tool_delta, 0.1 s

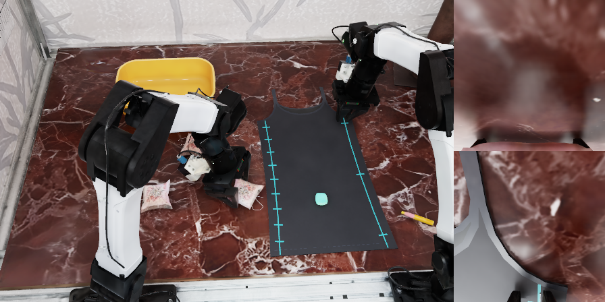R 289 866 772, -15 99 -2, 99 15 5, 19. L 26 869 557, 35 93 -14, 35 1 94, 64. Camera 883, 0 79 61, 100 0 0

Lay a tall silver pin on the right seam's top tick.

R497502481497500501501 L500500500500500500478
